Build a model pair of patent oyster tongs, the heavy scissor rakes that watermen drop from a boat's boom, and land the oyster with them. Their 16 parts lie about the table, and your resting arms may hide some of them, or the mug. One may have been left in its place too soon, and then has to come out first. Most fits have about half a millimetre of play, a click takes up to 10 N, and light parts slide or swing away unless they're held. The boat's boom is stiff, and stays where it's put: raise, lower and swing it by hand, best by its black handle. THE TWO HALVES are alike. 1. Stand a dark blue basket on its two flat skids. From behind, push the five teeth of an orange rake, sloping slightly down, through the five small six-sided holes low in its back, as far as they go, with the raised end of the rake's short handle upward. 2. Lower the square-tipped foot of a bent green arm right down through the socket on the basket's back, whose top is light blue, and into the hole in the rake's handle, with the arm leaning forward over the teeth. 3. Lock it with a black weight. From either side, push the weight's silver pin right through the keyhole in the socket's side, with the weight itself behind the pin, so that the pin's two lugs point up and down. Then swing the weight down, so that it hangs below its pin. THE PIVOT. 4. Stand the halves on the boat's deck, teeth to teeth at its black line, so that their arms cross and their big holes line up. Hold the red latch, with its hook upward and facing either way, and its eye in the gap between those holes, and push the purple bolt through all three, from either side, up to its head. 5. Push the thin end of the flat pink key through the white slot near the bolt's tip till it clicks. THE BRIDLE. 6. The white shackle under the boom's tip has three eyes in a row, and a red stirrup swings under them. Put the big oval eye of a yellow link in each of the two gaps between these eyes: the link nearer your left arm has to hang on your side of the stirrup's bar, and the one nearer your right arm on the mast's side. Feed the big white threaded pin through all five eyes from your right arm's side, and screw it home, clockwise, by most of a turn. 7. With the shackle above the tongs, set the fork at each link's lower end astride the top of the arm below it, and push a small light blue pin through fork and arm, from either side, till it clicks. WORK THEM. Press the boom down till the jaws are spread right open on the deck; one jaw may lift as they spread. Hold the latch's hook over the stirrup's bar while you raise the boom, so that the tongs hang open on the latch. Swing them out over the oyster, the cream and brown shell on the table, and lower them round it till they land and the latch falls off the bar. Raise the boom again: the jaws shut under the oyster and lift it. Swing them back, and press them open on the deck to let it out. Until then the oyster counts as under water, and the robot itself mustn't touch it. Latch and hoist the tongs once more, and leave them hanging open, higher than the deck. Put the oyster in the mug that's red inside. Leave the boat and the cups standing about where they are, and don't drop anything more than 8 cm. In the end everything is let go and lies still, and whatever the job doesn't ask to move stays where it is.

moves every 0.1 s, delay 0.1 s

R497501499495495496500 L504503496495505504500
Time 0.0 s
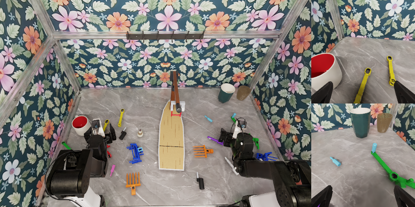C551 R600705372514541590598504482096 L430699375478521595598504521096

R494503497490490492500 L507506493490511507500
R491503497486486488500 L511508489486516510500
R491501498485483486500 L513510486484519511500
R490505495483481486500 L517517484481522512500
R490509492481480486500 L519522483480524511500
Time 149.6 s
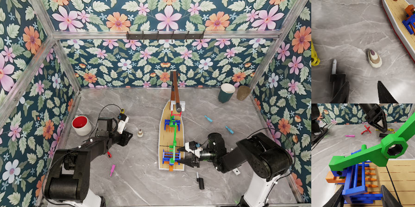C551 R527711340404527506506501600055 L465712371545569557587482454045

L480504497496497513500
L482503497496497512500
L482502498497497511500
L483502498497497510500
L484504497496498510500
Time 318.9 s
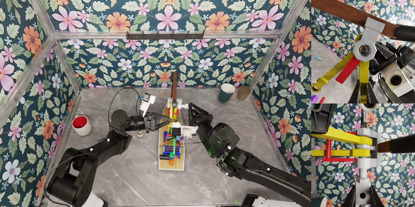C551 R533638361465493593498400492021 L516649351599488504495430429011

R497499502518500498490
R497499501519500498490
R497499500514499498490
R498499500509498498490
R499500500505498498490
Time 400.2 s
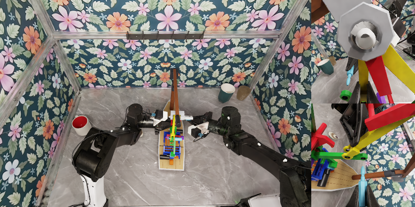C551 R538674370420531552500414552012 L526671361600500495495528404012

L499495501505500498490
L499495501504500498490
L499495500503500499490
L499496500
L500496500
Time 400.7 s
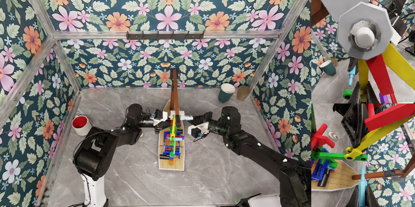C551 R538674370420531552500414552012 L526671362600499495496531405011

L500496499
L500496499
L500496499
L500496499
L500497499
L500497499
L500497499
L500497499
L500497499
L500497499
L500496501503500499490
L500495502506500499490
L500495504508500499490
L500495505509500499490
L500496505509500500490
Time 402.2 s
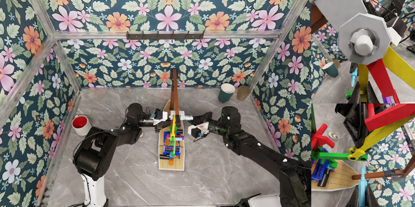C551 R538674370420531552500414552012 L526669363600498495496536407012

L500498505509500500490
L500500506509500500490
L500500506509500500490
L500500506508500500490
L500500506508500500490
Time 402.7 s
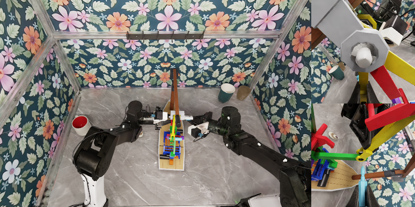C551 R538674370420531552500414552012 L526667364600498495497547412012

L500501505506500500490
L500503504504500500490
L500504502
L500504502
L501504502
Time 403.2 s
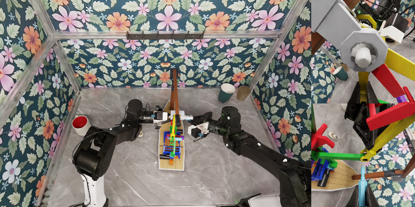C551 R538674370420531552500414552012 L526667365600498496497552415011

L501504502
L501504502
L501504501
L500504501
L500503501
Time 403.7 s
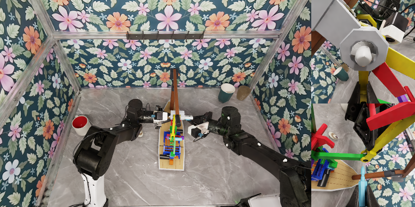C551 R538674370420531552500414552012 L526667366600498495497553415011

L500503500
L500503500
L500502500
hold
L500502500
hold
L500502500
L500503500
L500503500
L500503500
hold
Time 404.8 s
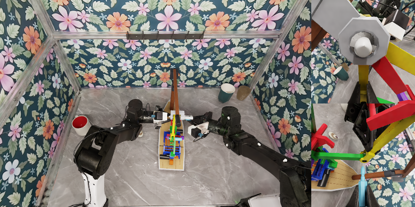C551 R538674370420531552500414552012 L526667366600498495497553415011

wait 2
R499499500
R497498500
R495498500
R495498501
R497499502
R500500502
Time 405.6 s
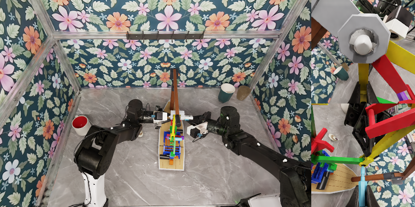C551 R536673369420530551500414551012 L526668366600498495497553415011

R501501502
R501502502
R501502502
R501502501
R501502501
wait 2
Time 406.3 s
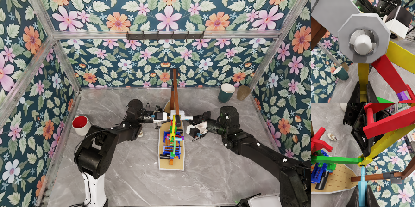C551 R536673370420531552500414551012 L526668366600498495497553415011

hold
hold
R499501500
R497501500
R496501500
R495500500
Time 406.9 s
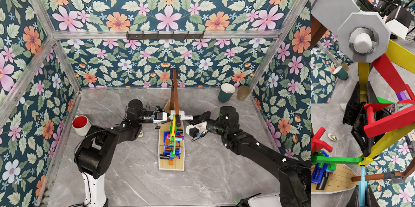C551 R536674370420531552500414552012 L526668366600498496497553415011

R496499500
R496498501
R497499501
R498499501
hold
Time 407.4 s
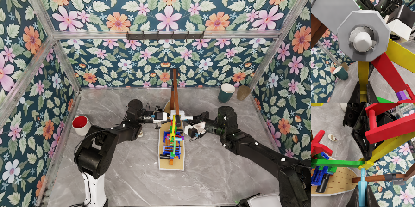C551 R534674369421532552500415552012 L526668366600498496497552415011

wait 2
R497499500 L501499500
R494499500 L502500500
R492499501 L502499500
R492500501 L502499500
R492500501
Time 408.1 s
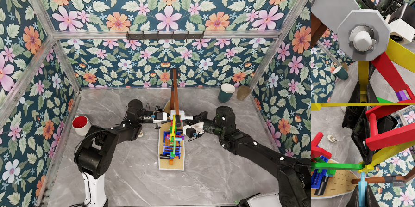C551 R532674370420531552500414552012 L526668366600498496497552415011

R491500501
R491500501 L502499501
R492500501
R495500500 L502499501
R497500500
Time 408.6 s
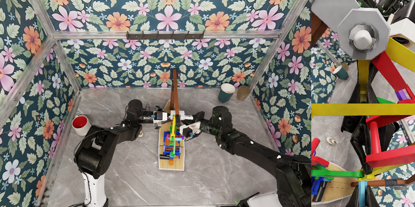C551 R529674370421531552500414552012 L526668366600498496497553415011

R498499500 L502499500
R498499500 L502499500
R498499500 L502498500
R498499499 L501498500
R498499500 L501498500
R498499499 L501498500
R498499499
R498499499
R498499499
R498499499
R498499499
R497499499 L502499500
R496500499 L502499500
R496500499 L503499500
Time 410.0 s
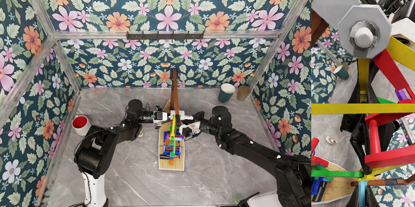C551 R529674370421531553501414552012 L526668367600499496497553415012

R496500499 L503499500
R496500499 L503499500
R496500499 L503499499
R496500499 L503499499
R496500499 L503499499
R496500499 L503499499
R496500499 L503499499
R496500499 L503499499
R496500499 L503499499
R496500499 L503499499
R496500499 L503499499
R496500499 L503499499
R496500499 L503499499
R496500499 L503499499
R499500499 L501499499
R501500498 L498499499
R501500498500499501514 L498499499499500500514
R501500498500499501512 L498499499498500500512
R501500498500499500510 L498499499498500500510
R504500500 L496499502
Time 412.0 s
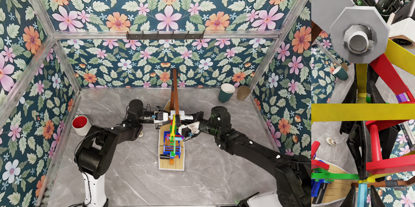C551 R528674370421531552500414552023 L527668366600499495496553415023

R505500501 L494499504
R505500501 L494499504
R505500501 L494499504
R504500501 L496499502
R515500500 L485499503
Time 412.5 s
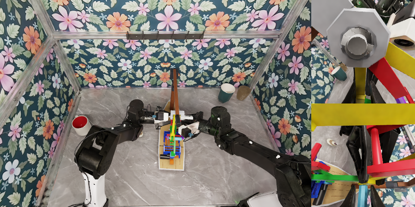C551 R528674369420531551500415552023 L527668365600499494496551414023

R523500499 L477499503501498499500
R526500497 L473500502
R517501493 L481499498
R513503491 L485495495
R513503492 L487494494503500499500
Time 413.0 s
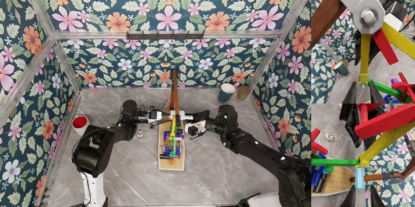C551 R535673371421530553502414552023 L520670368600499497498550413023

R515504493 L485494495
R513504492 L486493495
R510505492 L488491495503500499500
R510506492 L489491495503500499500
R510506492 L489492495
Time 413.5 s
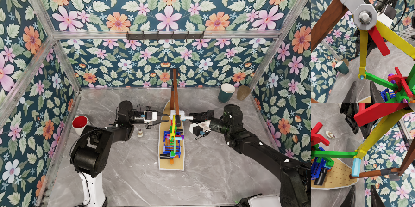C551 R540672371421530553502414551023 L515670368600498497499550413023

R509506492 L489493495
R506506492 L492493495
R503506493 L495492495
R502507493 L497492495
R502506493 L498493495
